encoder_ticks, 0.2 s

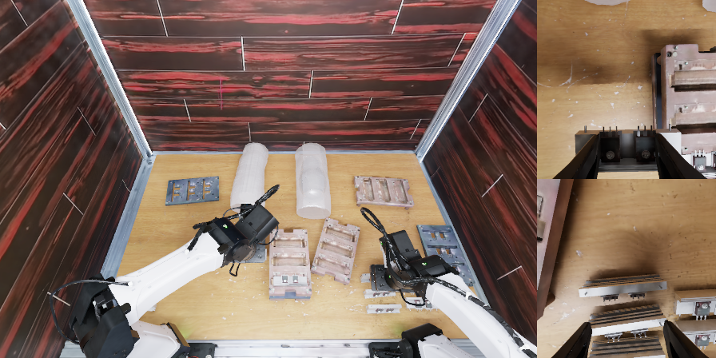R joints 17 55 33 -52 6 18, 181 -272 67, 28 -4 -96, -5 -100 3, 62. L joints -47 80 65 -56 -14 -44, 236 114 148, 38 -6 -92, -2 -100 5, 44. Camera -111 57 890, 63 0 -78, 0 -100 -1
2238,2678,2428,1452,2120,2251,62,1517,2955,2786,1406,1885,1549,44

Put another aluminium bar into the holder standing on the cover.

2216,2673,2393,1503,2099,2208,62,1399,3091,2951,1373,1811,1411,0
